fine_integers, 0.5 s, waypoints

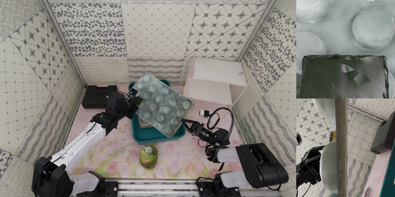R 282 -137 208, 56 82 13, 37 -11 -92, 4. L 364 133 251, 77 -39 -51, -53 -83 -18, 51. Camera -119 55 884, 64 0 -77, 0 -100 0
28195,-13676,20844,-14790,1693,-7967,360,36431,13254,25120,24717,-8691,14901,5095

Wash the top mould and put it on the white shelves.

27925,-13642,21505,-14613,1398,-8130,0,34968,11737,24017,24727,-8805,14612,4659
